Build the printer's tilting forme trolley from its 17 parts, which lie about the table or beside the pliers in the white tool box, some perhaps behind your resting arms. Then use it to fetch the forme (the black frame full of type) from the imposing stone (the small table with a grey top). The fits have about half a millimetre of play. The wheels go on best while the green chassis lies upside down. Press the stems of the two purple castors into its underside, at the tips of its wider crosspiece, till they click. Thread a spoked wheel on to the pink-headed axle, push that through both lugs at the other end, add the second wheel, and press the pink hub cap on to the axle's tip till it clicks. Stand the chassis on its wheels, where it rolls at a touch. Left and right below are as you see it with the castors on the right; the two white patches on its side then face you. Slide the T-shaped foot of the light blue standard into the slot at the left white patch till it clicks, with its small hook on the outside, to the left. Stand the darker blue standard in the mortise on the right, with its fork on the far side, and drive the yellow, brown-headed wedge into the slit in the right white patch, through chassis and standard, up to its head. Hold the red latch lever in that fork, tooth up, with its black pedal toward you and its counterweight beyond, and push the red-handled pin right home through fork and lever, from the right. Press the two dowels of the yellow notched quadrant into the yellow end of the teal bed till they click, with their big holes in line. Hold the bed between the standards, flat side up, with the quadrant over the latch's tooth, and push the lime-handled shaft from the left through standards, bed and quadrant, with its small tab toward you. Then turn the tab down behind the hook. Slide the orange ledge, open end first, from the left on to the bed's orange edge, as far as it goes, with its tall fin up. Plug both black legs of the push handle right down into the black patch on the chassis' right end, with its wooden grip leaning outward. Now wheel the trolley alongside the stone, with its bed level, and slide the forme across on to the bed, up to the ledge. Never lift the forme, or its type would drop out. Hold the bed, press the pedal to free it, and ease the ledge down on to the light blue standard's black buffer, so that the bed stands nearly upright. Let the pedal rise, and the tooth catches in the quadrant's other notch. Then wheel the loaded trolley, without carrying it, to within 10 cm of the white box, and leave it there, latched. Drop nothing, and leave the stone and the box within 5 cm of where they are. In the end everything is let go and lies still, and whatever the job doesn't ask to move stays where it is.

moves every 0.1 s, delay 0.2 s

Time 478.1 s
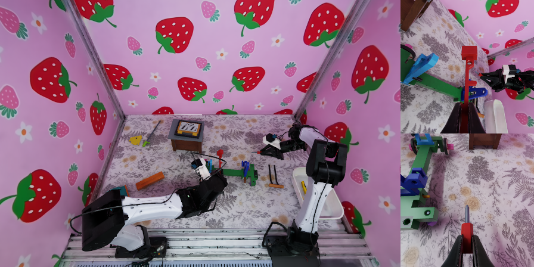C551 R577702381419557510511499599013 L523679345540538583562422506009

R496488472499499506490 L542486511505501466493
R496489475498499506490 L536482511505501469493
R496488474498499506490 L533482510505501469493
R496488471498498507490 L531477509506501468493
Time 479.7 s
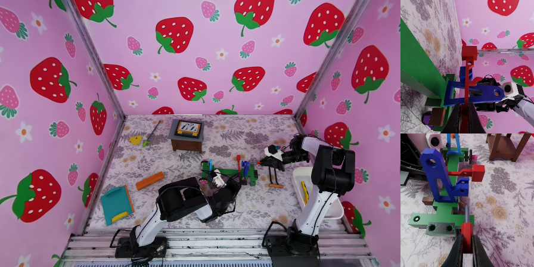C551 R572701366415552507506497600013 L546699351555511583512401506009

R491497494496501504490 L513484496503501491493
R491496494497501504490 L513484497503500492493
R493496494497502504490 L511483498503500492493
R493497493496502504490 L508483498503500492493
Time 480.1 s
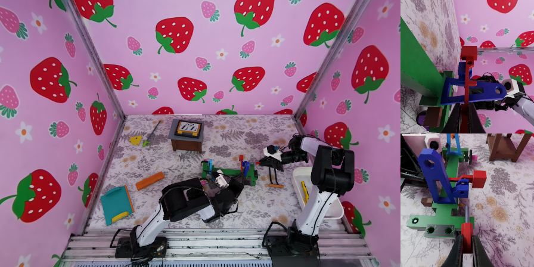C551 R571702366415552507506496600013 L549700351556510582510401505009

R494496492496502503490 L506483498503500493493
R494495493496501503490 L505484498503500493493
R495495494497501503490 L505483498503500493493
R497497496498501502490 L505484497503500493493
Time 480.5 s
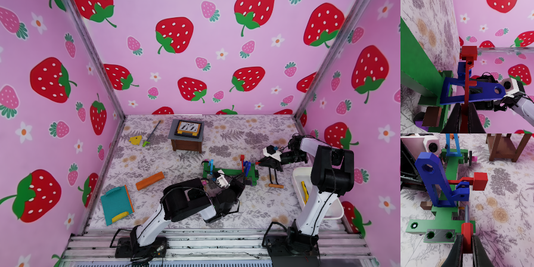C551 R571702365414551507507497600013 L550699351556509582510401505009

R498499496 L505484498503500493493
R499499497 L504487498502501494493
L502492499502501497493
L500498500
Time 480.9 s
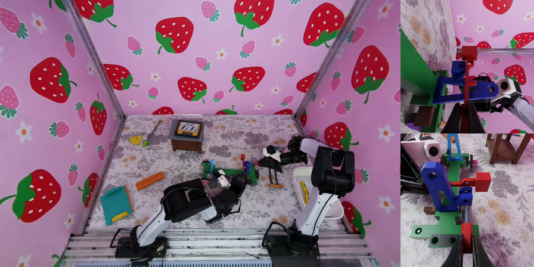C551 R570701364413549508508499600013 L550697351556505583505400503009

hold
L500502500
L500503501
L500503500
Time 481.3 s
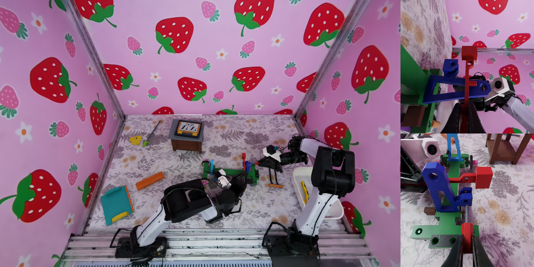C551 R569701364413549508508499600013 L551695351556502583502400501009

L500503500
L500502500
L500502500
L500502500
L500502500
L499502500
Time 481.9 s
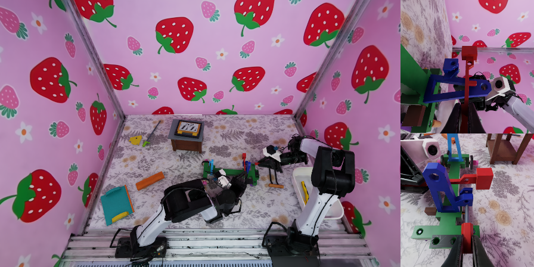C551 R569700364413549507508500600014 L551695350557502582503400501009

L499502500
L499502500
L499502500
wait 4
L502503499499500500493
L504504499498500500493
L506505499
L505504500
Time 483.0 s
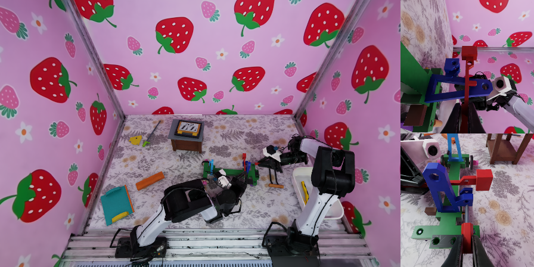C551 R569700364413549507508500600014 L551695350557503582504400501009

L505500500
L504497500499499497493
L504496500499499497493
L504496500499499497493
